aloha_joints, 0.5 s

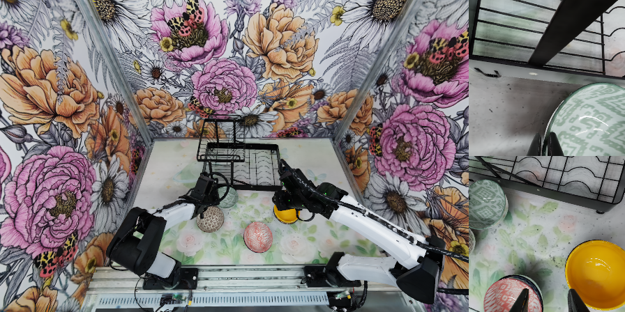R joints 45 70 63 -52 6 31, 231 -105 201, 45 28 -85, 24 -95 -19, 32. L joints -24 85 37 -3 -1 -29, 325 159 59, 57 -24 -79, -1 -96 29, 5. Camera -129 70 892, 64 -1 -77, -1 -100 0
[-0.422, 1.491, 0.641, -0.051, -0.010, -0.498, 0.06, 0.777, 1.227, 1.101, -0.902, 0.107, 0.542, 0.35]

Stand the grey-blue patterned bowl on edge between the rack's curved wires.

[-0.440, 1.401, 0.663, -0.137, -0.049, -0.490, 0.00, 0.891, 1.376, 1.335, -1.212, 0.053, 0.701, 0.35]
